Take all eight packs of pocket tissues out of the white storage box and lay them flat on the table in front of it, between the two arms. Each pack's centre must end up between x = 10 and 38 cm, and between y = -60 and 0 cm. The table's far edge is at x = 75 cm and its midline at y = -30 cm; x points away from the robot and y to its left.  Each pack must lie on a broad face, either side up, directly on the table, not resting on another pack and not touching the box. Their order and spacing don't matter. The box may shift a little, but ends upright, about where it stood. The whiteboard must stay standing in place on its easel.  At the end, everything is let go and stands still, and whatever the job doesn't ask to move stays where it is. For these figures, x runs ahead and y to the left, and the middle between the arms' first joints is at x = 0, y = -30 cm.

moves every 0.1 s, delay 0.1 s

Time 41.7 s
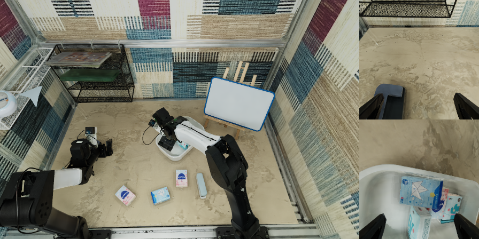C552 R490702382496587548550460577092 L405700375499544590600501501093

R500494508503501502500
R500497503
R499498500
hold
hold
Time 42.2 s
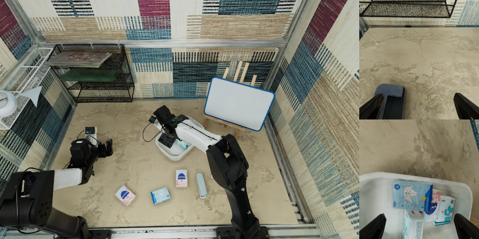C552 R490700384495586551552458575092 L405700375499544590600501501093

R498513506500509500500
R498527513501518501500
R498537515500516500500
R502543511499510499500
R504533506498504498500
R504521507
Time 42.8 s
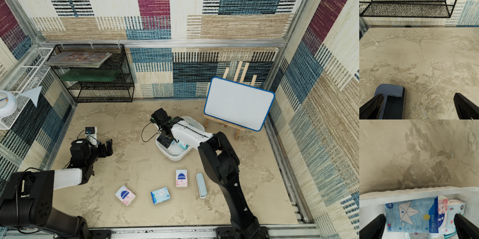C552 R489710389502585552561458567092 L405700375499544590600501501093

R503513504
R504510502
R504510499
R504510498
R504510498
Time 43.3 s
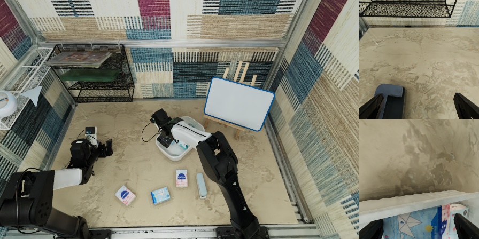C552 R489712391502585553562458566092 L405700375499544590600501501093

R504510497
R504510497
R504509497
R503507497
R502504498
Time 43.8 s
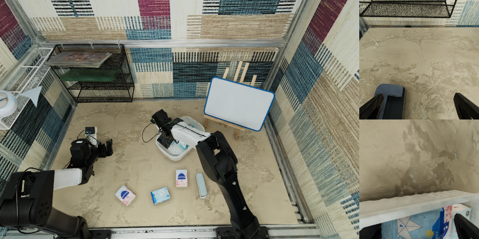C552 R490714391503585552562458566092 L405700375499544590600501501093

R501502499
hold
hold
R500500499500499500460
R500499499500499500460
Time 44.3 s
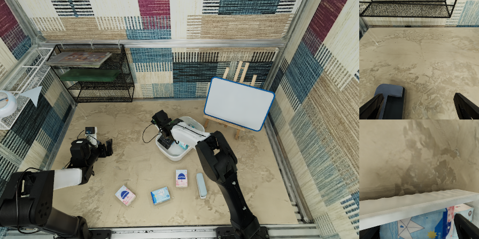C552 R490714390503586552562458566083 L405700375499544590600501501093

R500498500500499500460
R499496501500500500460
R501484497498500499460
R504472494497500498460
R505447493497504501490
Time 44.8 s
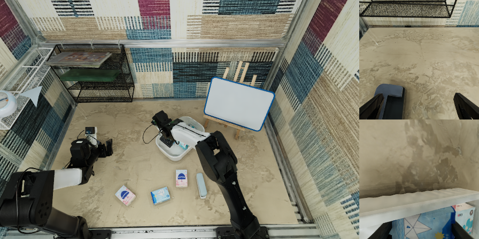C552 R491714389505587550561458568064 L405700375499544590600501501093

R505427494498507505490
R523427480498519514490
R543435465497528520490
R563451448493535523490
R567464444492537524490
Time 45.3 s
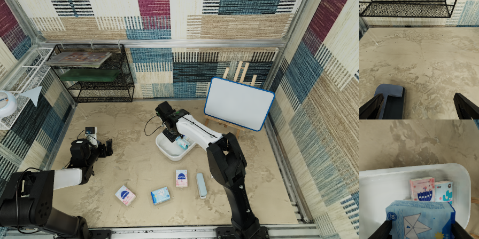C552 R502696381505589545578469554064 L405700375499544590600501501093

R564475446492537524490
R559479448493536525490
R545502461496530523490
R534523472499525520490
R514547485501515514490
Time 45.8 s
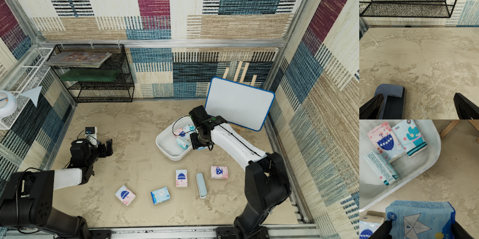C552 R528693364502593536598490519064 L405700375499544590600501501093

R500557497502508510490
R491545506504504508490
R489535511505502507490
R490522509505502505490
R492515506503501504490
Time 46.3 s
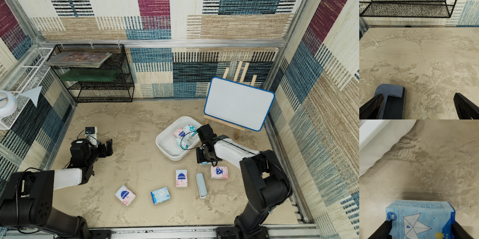C552 R532717358501595531600497509064 L405700375499544590600501501093

R493506505503501504490
R494500504502501503490
R495499501
R496499499
R496499499
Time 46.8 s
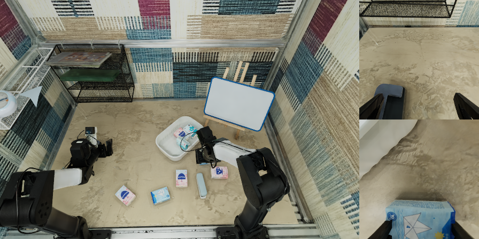C552 R531719359500594533600498508064 L405700375499544590600501501093

R496499499
R497499500
R497499500
R498499500
hold
hold
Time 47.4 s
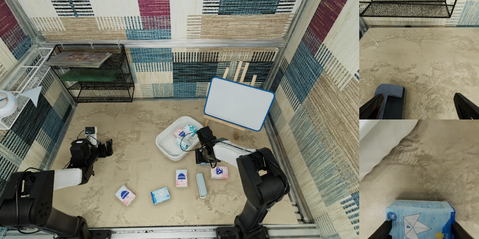C552 R531719359498595533600499507064 L405700375499544590600501501093

hold
R499499500501499500523
R499499500501499500523
R502486495498500499519
R505475489495501498500
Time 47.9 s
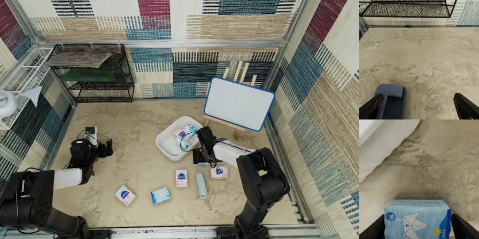C552 R530719359498595532600499507085 L405700375499544590600501501093

R504451490494505499500
R500429495496509501500
R489433505494519502500
R481450507489528503500
R476478506483535502500
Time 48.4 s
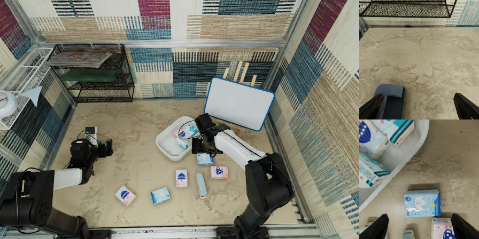C552 R525696364498595531600504494085 L405700375499544590600501501093

R476500504478539501500
R478509502477539501500
R478505503479537501500
R479502505482534501500
R479503505484530501500
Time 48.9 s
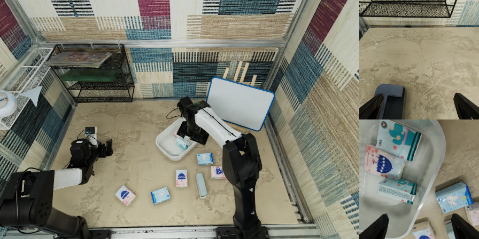C552 R511696374501599512588505453085 L405700375499544590600501501093

R481507503486524500500
R484511501487519499500
R490510498490513499500
R494508497492508499500
R501504493494505498500
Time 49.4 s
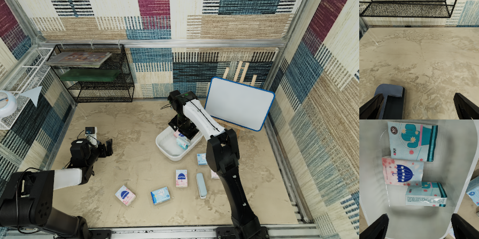C552 R502699380498600503576503435085 L405700375499544590600501501093

R503501494495503498500
R505502492495502497500
R505502493496501497500
R505503494496500497500
R505504494496500497500
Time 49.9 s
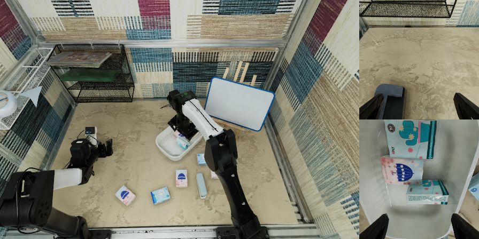C552 R502699380498600502574503433085 L405700375499544590600501501093

R504503495497500497500
R503502496
R502500498
hold
hold
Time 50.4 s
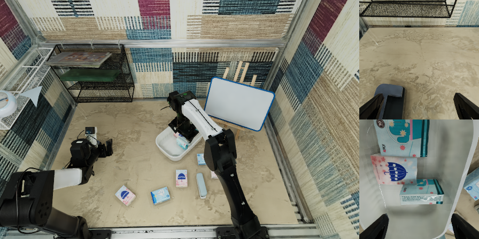C552 R503700378500600498574499433085 L405700375499544590600501501093

hold
R501499502
hold
hold
hold
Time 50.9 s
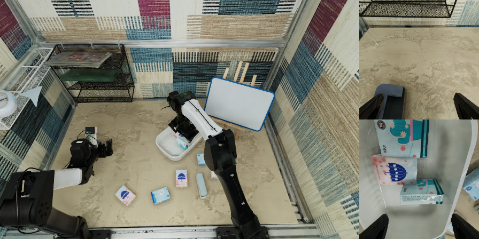C552 R503699378501600499574499433085 L405700375499544590600501501093

hold
R498509502501496501494
R495517503502492502494
R496524502502493502500
R495522503502495502500
R493515506504497503500
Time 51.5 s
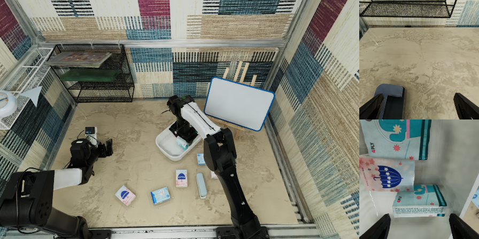C552 R504707377502600496576496435080 L405700375499544590600501501093

R492511508505498503500
R494511505503498502500
R495510503
R497507502
R498506500
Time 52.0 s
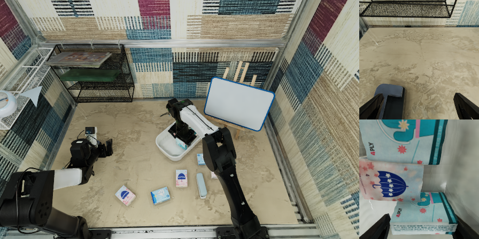C552 R502712379501600499577499436080 L405700375499544590600501501093

R499503500
R499502500
R499502500
R500502499
hold
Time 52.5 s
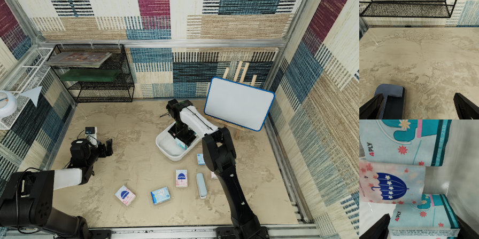C552 R502713379500600499577499436080 L405700375499544590600501501093

hold
R499496501
R499495501
R499495501
R499495501
